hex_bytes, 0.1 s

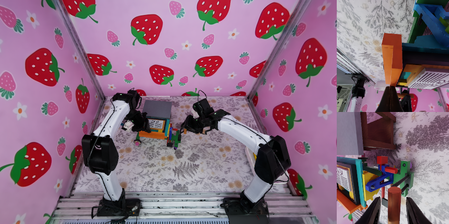R 89 719 484, -52 79 32, 81 57 -10, 39. L -110 697 447, 46 88 -8, 10 4 99, 0. Camera 885, -1 77 64, 100 1 0

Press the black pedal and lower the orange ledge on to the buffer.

8018047FA8008008009148157E67F680C75B808FFF
